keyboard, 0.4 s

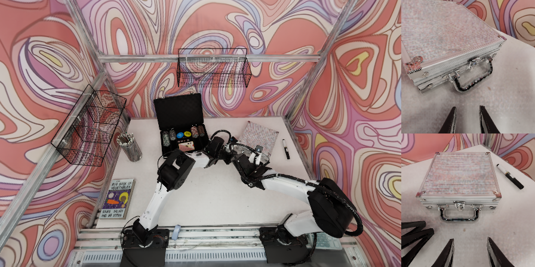R 272 775 454, 41 51 75, 88 -1 -47, 41. L 206 847 536, 86 43 27, 39 -24 -89, 28. Camera 892, 0 77 64, 100 0 0

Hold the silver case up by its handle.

R> d1 L> x1
